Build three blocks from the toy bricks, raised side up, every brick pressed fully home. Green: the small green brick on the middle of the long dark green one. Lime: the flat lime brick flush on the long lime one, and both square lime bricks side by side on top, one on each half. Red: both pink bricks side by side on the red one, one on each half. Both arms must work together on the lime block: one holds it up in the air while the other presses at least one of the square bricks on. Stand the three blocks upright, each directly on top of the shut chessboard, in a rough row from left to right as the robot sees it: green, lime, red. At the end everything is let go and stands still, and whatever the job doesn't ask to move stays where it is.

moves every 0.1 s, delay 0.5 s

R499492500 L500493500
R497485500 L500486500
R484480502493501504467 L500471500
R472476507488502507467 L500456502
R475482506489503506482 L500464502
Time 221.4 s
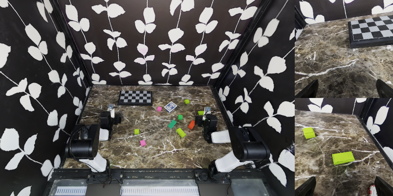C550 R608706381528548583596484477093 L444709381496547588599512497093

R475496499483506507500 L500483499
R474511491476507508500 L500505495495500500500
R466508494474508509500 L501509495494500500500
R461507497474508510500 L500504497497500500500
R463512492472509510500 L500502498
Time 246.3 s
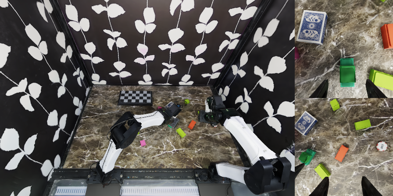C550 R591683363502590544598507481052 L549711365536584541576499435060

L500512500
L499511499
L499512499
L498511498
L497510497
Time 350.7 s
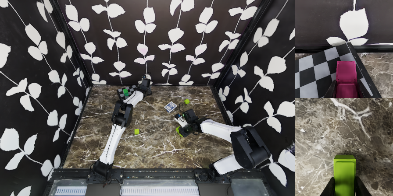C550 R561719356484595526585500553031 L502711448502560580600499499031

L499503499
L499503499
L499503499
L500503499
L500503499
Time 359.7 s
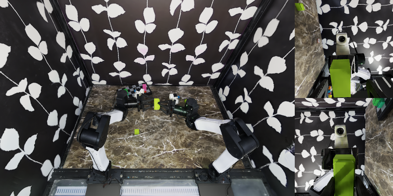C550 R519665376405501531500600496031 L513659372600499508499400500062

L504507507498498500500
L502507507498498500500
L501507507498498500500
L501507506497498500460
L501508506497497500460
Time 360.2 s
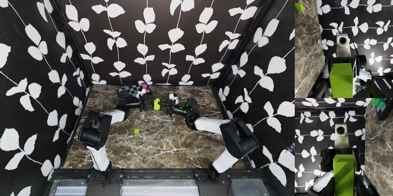C550 R519665376405501531500600496031 L516660372600499509499400500062

L501507505498498500473
R500503499 L500502503500498500487
R499502499 L500501503500498500487
R499502499 L500501503500498500487
R499502499 L500501502
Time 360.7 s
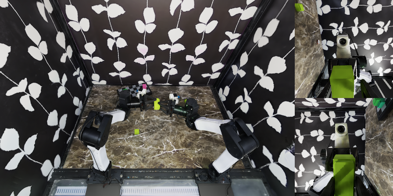C550 R519664376405500531499600497031 L516661373600500509500400502031

R500502500 L500501502
R500502500 L499501502
L499501502
hold
hold
hold
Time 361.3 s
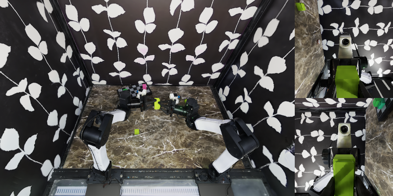C550 R519664376405501531500600497031 L517661373600499509499400502031

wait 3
R500501500499500500525
R500501500499500500525
R500501500499500500517
L501501493500504500490
L501502492499505500490
L501502492499505500490
L501502493499504500490
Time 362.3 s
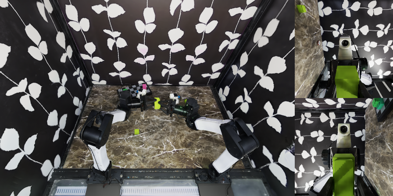C550 R519665377405502532500600496054 L517661375599499514499400502031

L501501494499503500490
R509498500 L501500496
R519498500
R531502503502499495506
R540503507504499489506
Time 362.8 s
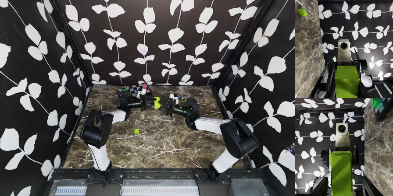C550 R519665377405502532500600495054 L517662375599499513499400502031

R530497503505498490500
R526497505507496486500
R526500509508495482500
R520499507507495485500
R525506511506496482500
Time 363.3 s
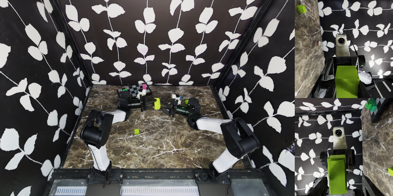C550 R527669379406507534504600492059 L517662374599499511499400502031

R525513511505495480500
R520510508505495483500
R524517512504495481500
R526525512502495479500
R521519511502496483500
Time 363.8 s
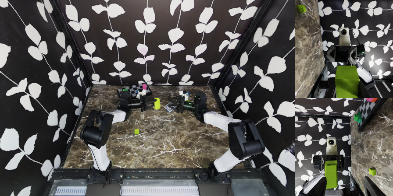C550 R538671385409522534522597496059 L517662374599499511499400503031

R526519513502497481500
R528521514503497478500
R523515514503497482500
R527518515503498480500
R530521514502498478500
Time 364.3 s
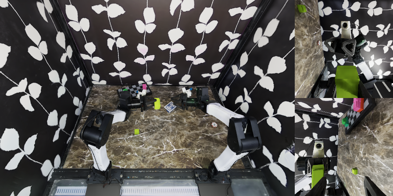C550 R546676392414540532543590503059 L517662374599499511499400503031

R525515513502498482500
R528517515502498480500
R531519516502498478500
R525514514502498482500
R529517515502498481500
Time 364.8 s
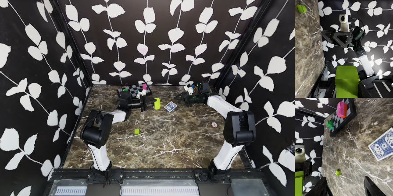C550 R554683399424557531562578507059 L517662374599499511499400503031

R532518516502498479500
R527513515502498482500
R530515516502498480500
R532517517502498478500
R527513515502498482500
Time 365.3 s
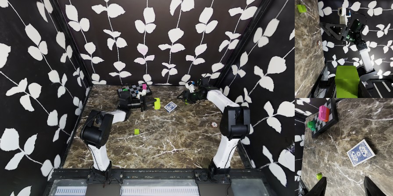C550 R563689406438571532577563511059 L517662374599499511499400503031

R530517516502499481500
R533520517502499479500
R528514515502499482500
R528517515502499481500
R526518513502499481500
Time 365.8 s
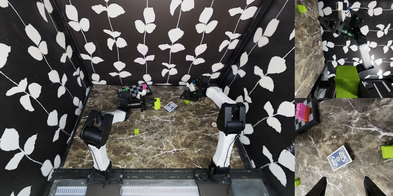C550 R572695414455582535589543515059 L517662374599499511499400503031

R525517515503499482500
R519518512503499485500
R514516510503499488500
R509513508503499490500
R507513505502499492500
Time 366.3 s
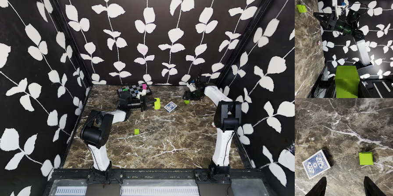C550 R581703419473589536596523517059 L517662374599499511499400503031

R505516502500499493500
R503516500500499494500
R502516500499499495500
R502515500499499495500
R501513500500499496500
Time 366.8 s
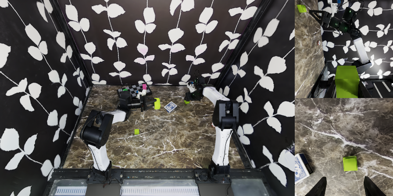C550 R586709423485591539598508518059 L517662374599499511499400503031

R501510499500499497500
R500508499
R500504500
R500503500
R500504499
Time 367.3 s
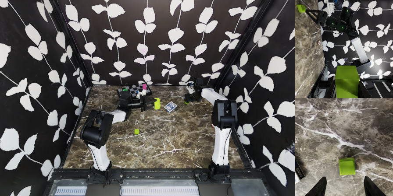C550 R587713423489591540598504518059 L517662374599499511499400503031

R500504498
R499504498
R499503498
R499503498
R500502498
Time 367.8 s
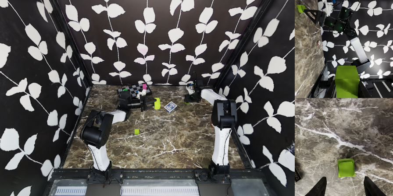C550 R587714423490591540598503518059 L517662374599499511499400502031

R500502499
hold
hold
hold
hold
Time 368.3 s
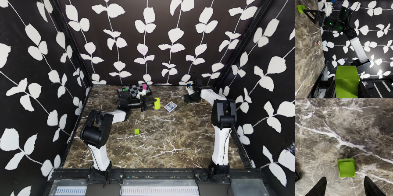C550 R587715423490591540598502519059 L517662374599499511499400502031

hold
R501505503500498500500
R501509506500496500500
R502512508500496500500
R502507509501496500500
R501499511503497500500
R500494513505497501500
R500494514505498501500
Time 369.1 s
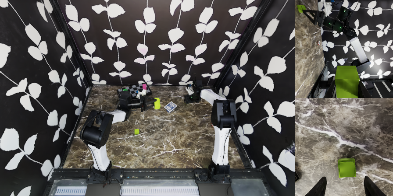C550 R587717423491592538598502520059 L517662374599499511499400502031

R500497513504498502500
R501498511504498502500
R501497510503498502500
R501496509503499502500
R501496507503500502500
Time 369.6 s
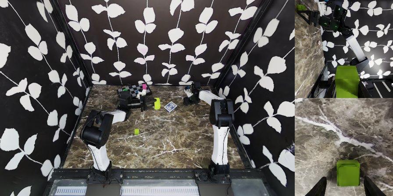C550 R587722423491593536597500524059 L517662374599499511499400502031

R501496506
R502497506
R502497505
R502497504
R501497504
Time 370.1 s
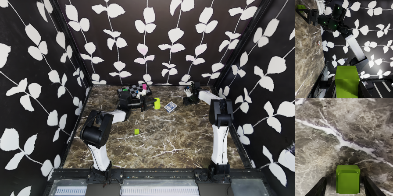C550 R586723424490592537597500526059 L517662374599499511499400503031

R501497503
R500497503
R499497502
R500497502
R500498502
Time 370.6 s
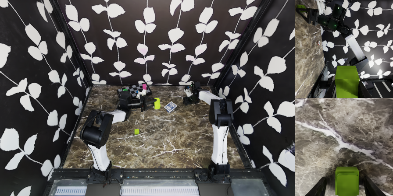C550 R587723425490592538597501525059 L517662374599499511499400502031

R500498502
hold
hold
hold
R500500500499500500460
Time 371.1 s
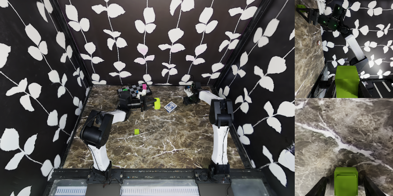C550 R587723425489592539597501525059 L517662374599499511499400502031

R500500500499500500460
R500500499499500500476
R500503496498500500487
R500504495498500500487
R500503496498500500487
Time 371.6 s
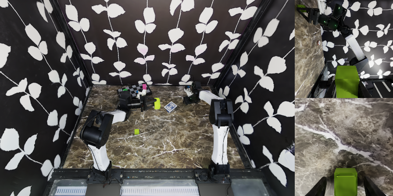C550 R587722426489591539597501525042 L517662374599499511499400502031

R500503496
R500502497
R500502498
R500502498
hold
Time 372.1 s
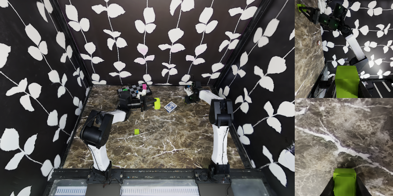C550 R587722427489591539597501525031 L517662374599499511499400502031

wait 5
R500490500
R500480499
R494464494498500508490
R489448489497501516490
R480435482497502523490
R473426478499502526490
R475433485502502520490
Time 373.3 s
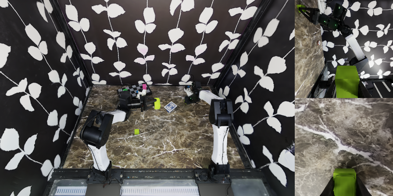C550 R587722426489592538597501525031 L517662374599499511499400502031

R469438480501501521490
R466448472498501523490
R461451463496501527490
R458446462496502529490
R457439464498502530490
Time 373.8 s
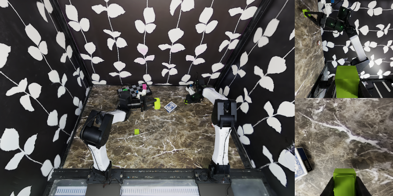C550 R582710419470590532595524522031 L517662374599499511499400502031

R456436466499502530490
R455437466500502530490
R454438467500501531490
R454438468500501531490
R455437469501501531490
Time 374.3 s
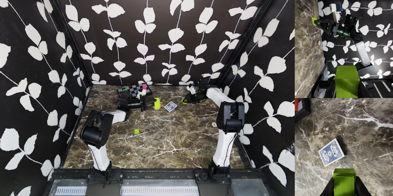C550 R572698407447580527585551514031 L517662374599499511499400502031

R456436468501501531490
R457435468501501531490
R456435471502502532490
R454436472502502532490
R459446483503501526490
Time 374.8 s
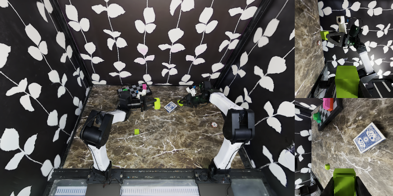C550 R557684392424560525563578504031 L517662374599499511499400502031

R466453494506500519490
R475459503508501514490
R481467502507501510490
R484472501507501508490
R486475501507501506490
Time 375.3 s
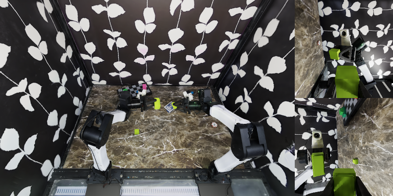C550 R542672378409535525534594493031 L517662374599499511499400502031

R488478502507502505490
R488479502507502504490
R488481502507502504490
R490482502507502504490
R494484502507502503490
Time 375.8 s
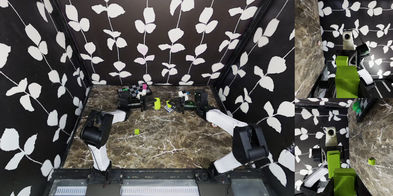C550 R534667378406524525523597493031 L517662374599499511499400502031

R496484503507502502490
R497484503507502501490
R497485503507501501490
R497485502507501501490
R497485502506501501490
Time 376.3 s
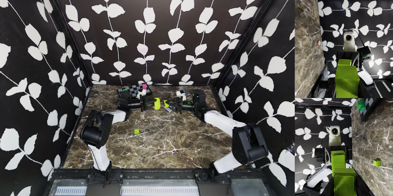C550 R531666378405521525519598493031 L517662374599499511499400502031

R499487502505501501490
R500488501504501501490
R500489501504500501490
R500490500
R500493500
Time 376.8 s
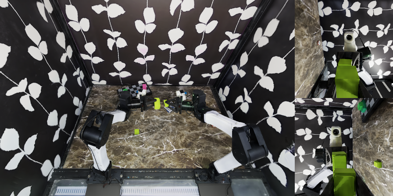C550 R530665378406520526519598495031 L517662374599499511499400502031

R500496500
hold
hold
hold
hold
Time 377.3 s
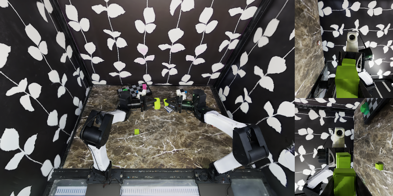C550 R530662379406518528519598498031 L517662374599499511499400502031

R497502505499499500490
R494504509
R493505510
R491513509496498499490
R490517507495498499490
R489517507495499499490
R491515505496499499490
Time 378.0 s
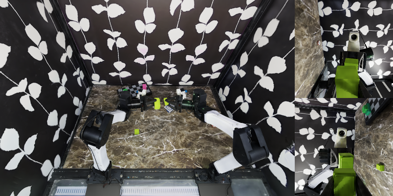C550 R530659379406517528518598501031 L517662374599499511499400502031

R491514504496500499490
R491512505496501499490
R490513505496501499490
R492513506496501499490
R496514506496502499490
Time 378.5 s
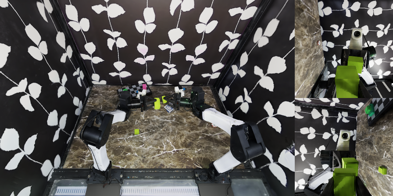C550 R527660381405517526518598501031 L517662374599499511499400502031

R498514506496502499490
R498514505496502499490
R498514505496501499490
R498515504496501499490
R499514504496501499490
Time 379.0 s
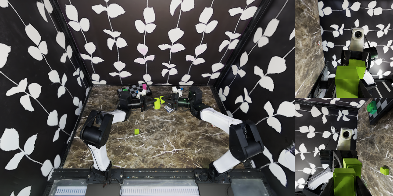C550 R524660381405517525518598502031 L517662374599499511499400502031

R499509502497501499490
R500504500
R500502499
R501502499
R501502499
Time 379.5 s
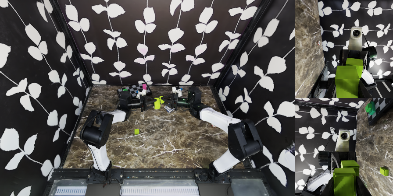C550 R524662382405518526518598499031 L517662374599499511499400502031

R500502499
R501502499
R500502499
R500502499
R500502499
R501502499
R500502499
R500502499
R500502499
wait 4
R497501498500499500490 L501499500
R494501496499498500490 L502499499501501500490
R492502494499497500490 L502498499
R491502492499496500490 L503497499
R491506490498495500490 L503495500503500499490
R490509488497494500490 L503493501504500499490
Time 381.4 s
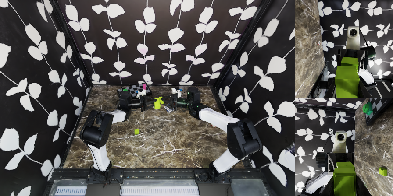C550 R524663383405518527519598498031 L517662374599499511499400503031

R490512486496494500490 L503491502504499499490
R490515485495493499490 L502489503505499498490
R489514484495493499490 L502488503506499498490
R489512485495493500490 L502486504507498498490
R490512485495493500490 L502486505507498498490
R490512486495493500490 L502486505507498498490
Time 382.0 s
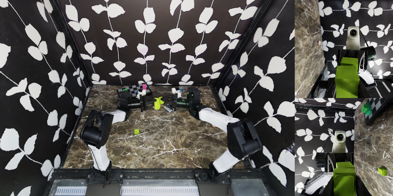C550 R524664382406519527519598497031 L517662374599500511499400503031

R490509487496495501490 L502488503505498498490
R490507488497497503490 L503491502504499498490
R489506489498500506490 L503492501504500499490
R489504490498503509490 L503493500503500499490
R489502490498505511490 L504494499503501499490
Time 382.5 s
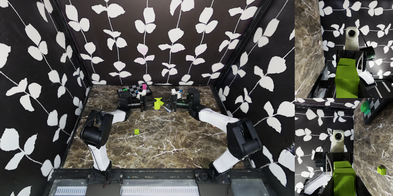C550 R524665382406519527519598497031 L517662374599500511500400503031

R488499490499505512490 L505493498504501499490
R486498488499502511490 L506493496505502498490
R485497486500499509490 L508493495504503498490
R485497487500497507490 L508493495504503498490
R484497485500493504490 L509494494503503499490
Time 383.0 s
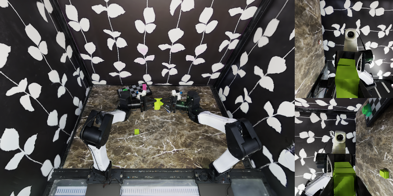C550 R523666382407513533512599497031 L517663374599501511500400505031

R482497483500491503490 L511494493503504499490
R480497481501489502490 L513495491503504499490
R480497481501489502490 L513495491503504499490
R481497481501489502490 L513495492503504499490
R481497481501489501490 L512495492503504499490
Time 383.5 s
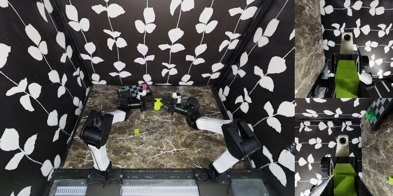C550 R523666381409504541503600495031 L517663373600501510500400504031

R481497481502489501490 L513495492503504499490
R481497481502489501490 L513495492503504499490
R481497481502489501490 L512495492503504499490
R481497481502489501490 L513495492503504499490
R481497481502489501490 L513495492503504499490
R481497481502489501490 L513495492503504499490
R490499490501494501490 L506498496501502499490
R500500500500500500490 L500500500500500500490
L500500500500500500524
L501500499500500500524
L501500499500500500518
hold
R500498500
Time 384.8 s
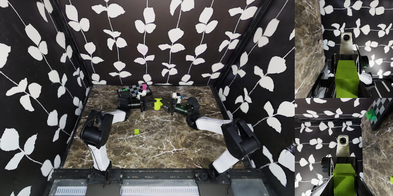C550 R523666381409504541502600495031 L517663373600501510500400504031

R500497500
R500498500
R500498500
R507500501 L492500499
R514502501500500499490 L482500500
R514509502499502491490 L471501501502495505500
R512514504498504484490 L463502503505491511500
R506516503497504478490 L460503503507487516500
R504513506498506475490 L460508504507485519500
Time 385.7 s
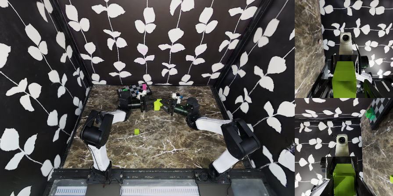C550 R523667381409505541503600494031 L517663373600501510500400504054

R502514508499506473490 L460517506505483522500
R501518506498507472490 L460522508503482523500
R502522505497507471490 L459522509503482523500
R503523506497508471490 L458517510504482523500
R504524507496508470490 L457513511505482523500
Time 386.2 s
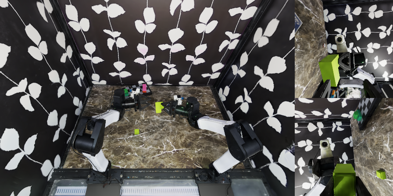C550 R526674381412522542519597488031 L505659373597509521510401495054

R504527508495508469490 L456510511506482523500
R505531507494508469490 L456509511507482523500
R507532506494509469490 L455508511508481523500
R508531506495509469490 L458512511508481523500
R509529506495509469490 L459518510507481523500
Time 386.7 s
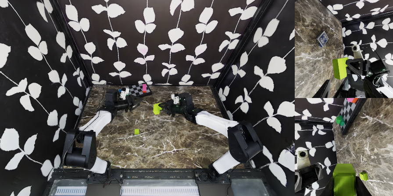C550 R523679382425549545547587484031 L492664375585531543537407494054

R509526506495509469490 L470519507503486517500
R511525506495509468490 L479517506500490511500
R512525505495509468490 L487510505500494506500
R513526503495508468490 L491508504499496503500
R515526502495509468490 L494507502499498502500
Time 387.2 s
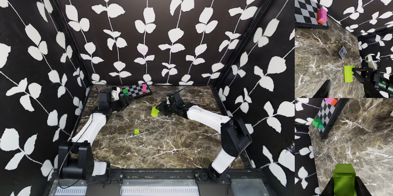C550 R521690384449574545572565475031 L480666378563543564561421493054

R516525501495509468490 L495505502
R517524500495510468490 L496505502
R519523499495510467490 L497504501
R521524497496509472490 L499504501
R522525496496507476490 L500503500
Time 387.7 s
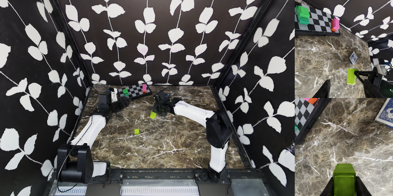C550 R519699386479588542588536468031 L476669379555548569568427497054

R523522495497506483490 L500503500
R519516498499505488490 L500503500
R515510500501504492490 L500503500
R513509500501503493490 L500502500
R513511499501502493490
